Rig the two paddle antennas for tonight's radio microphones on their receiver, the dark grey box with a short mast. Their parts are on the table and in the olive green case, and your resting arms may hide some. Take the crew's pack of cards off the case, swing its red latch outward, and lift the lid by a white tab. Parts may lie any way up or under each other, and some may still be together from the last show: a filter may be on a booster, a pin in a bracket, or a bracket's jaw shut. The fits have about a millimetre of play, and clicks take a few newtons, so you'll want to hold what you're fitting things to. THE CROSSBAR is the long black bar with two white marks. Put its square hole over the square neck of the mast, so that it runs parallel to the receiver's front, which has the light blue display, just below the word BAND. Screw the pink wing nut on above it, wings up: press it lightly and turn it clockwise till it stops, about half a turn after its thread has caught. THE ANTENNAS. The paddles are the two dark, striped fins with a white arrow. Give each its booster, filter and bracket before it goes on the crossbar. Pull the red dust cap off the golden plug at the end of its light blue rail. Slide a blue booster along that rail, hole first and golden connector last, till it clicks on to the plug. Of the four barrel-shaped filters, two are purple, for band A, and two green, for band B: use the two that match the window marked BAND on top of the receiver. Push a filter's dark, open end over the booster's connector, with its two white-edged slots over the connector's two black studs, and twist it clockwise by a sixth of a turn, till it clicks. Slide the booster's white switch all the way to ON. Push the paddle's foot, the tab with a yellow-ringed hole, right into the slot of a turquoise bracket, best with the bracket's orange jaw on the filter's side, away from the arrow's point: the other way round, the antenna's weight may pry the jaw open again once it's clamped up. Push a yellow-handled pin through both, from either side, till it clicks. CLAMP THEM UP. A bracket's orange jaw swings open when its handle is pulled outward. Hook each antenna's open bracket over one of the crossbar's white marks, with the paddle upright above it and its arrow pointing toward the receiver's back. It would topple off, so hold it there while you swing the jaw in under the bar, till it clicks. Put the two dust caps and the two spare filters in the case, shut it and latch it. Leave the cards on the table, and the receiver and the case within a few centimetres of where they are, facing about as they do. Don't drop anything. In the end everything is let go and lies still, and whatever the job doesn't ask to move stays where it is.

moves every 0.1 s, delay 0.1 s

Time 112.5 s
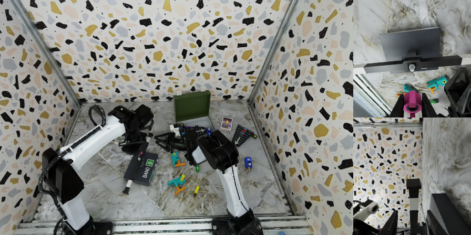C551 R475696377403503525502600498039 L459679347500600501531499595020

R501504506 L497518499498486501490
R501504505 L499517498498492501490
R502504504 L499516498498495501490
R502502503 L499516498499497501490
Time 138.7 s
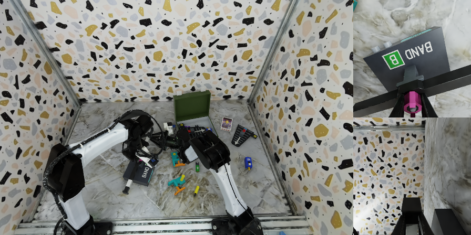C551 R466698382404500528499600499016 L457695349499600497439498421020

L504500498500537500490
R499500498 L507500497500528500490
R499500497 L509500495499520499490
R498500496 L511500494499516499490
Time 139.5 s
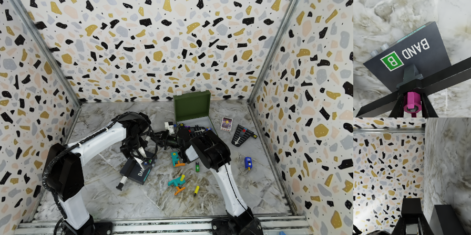C551 R467697383404500529499600499016 L454695351497600500421498438021

R498500497 L511500493498511498490
R498500497 L510500494498510497490
R498500497 L510499494498509497490
R498500497 L510499494497509497490
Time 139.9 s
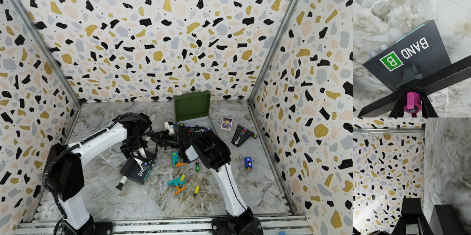C551 R467697383404500529499600499016 L454695351495600501420497440021

R498500497 L510500494497509497490
R499500498 L508500495498505497490
R499501499 L505500497499502498490
R500501499500500500490 L503500499499499499490
R500501500 L501500500500496500490
R500501500499500500522 L501500500500496500530
R500501500499500500522 L501500500500496500530
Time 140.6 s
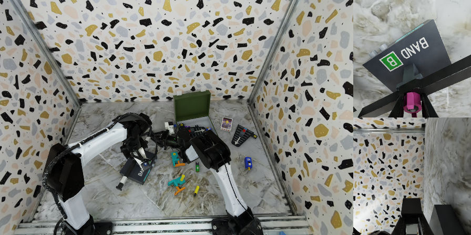C551 R467698383404500529500600499018 L455695351495600501418497443025

R501500501500501500517 L499500501500491499521
R507497509501504501500 L490500504500482500500
R509496512501506502500 L488499505500480501500
R509495512501506502500 L490499503500481501500
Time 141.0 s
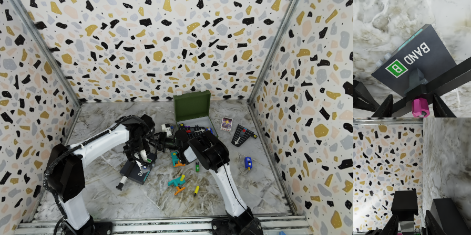C551 R464699379403502523501600498036 L457695350497600502412498453050

R508495511501505502500 L494499501500483501500
R506495509501504502500 L496499499500484501500
R503496506501503502500 L497500499500486501500
R500497503 L497500499500488501500
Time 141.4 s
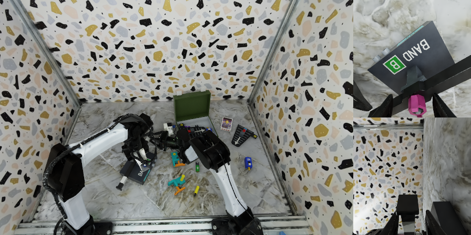C551 R466698382404501527500600499036 L456695351497600501415498447050

L497499499500490501500
L498500499500493501500
L499500500500495501500
R499501499
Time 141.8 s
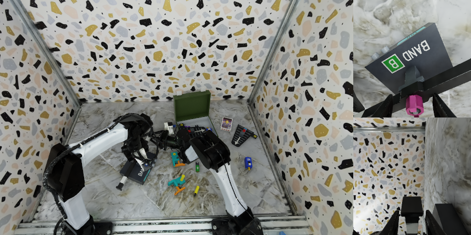C551 R466697383404499528499600499036 L455695350496600501420497441050

R499502499
R499502499
R499502499
R499502499
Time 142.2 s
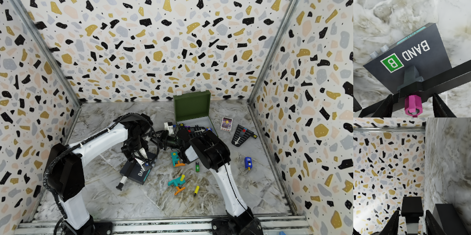C551 R466697383404499528499600499036 L455695350495600501421497439050

hold
hold
hold
hold
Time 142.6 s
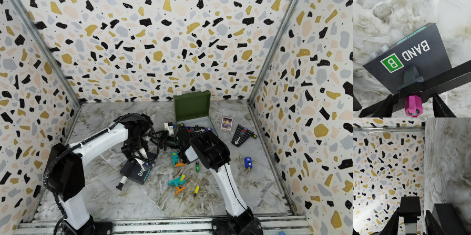C551 R466698382404499528499600499036 L455695351495600501421497439050

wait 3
R500499500500500500491
R500500500500500500491
R500499500500500500482
R500499500500500500482
R500499500500500500485
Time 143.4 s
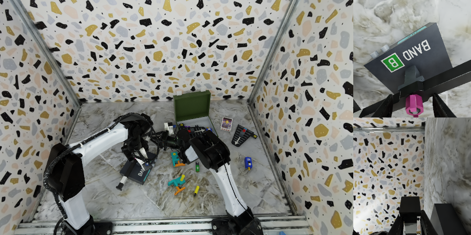C551 R466698382404499528499600499019 L455695351495600501421497439050

R500501500499500499488
R500501500499500499493
R500501500499500499493
R497501500499496499493 L500492500
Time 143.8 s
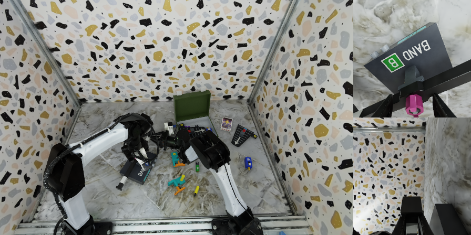C551 R466697383404499528499600500016 L455695351495600501421497439050

R495501499499493499490 L500484500
R492501499499491499490 L499480499
R491501498500490500490 L498481497
R492501496499489500490 L497485495
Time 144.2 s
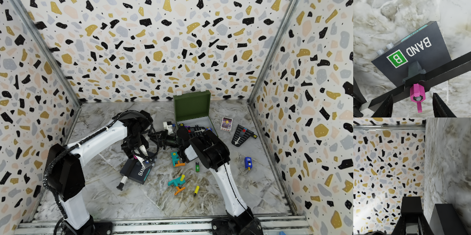C551 R465697383403499526499600499016 L456690352496600502421499439050

R494501495499491500490 L497491495
R494501494499491500490 L497495496
R492501493499490500490 L497499496
R490501492499489500490 L498499497
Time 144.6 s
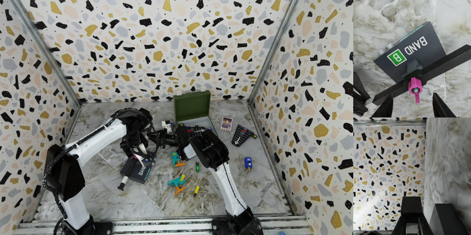C551 R464697384402499522499600500016 L456687351496600502421498439050

R489501491499488500490 L499499498
R490501491499488500490 L499499498
R490501491499488500490
R492501491499489500490
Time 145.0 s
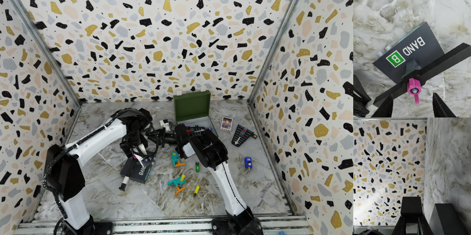C551 R462697384401499516499600500016 L455687351495600501421497439050

R494501491499491500490
R495501491499493500490
R496501491499493500490
R496501491499493500490
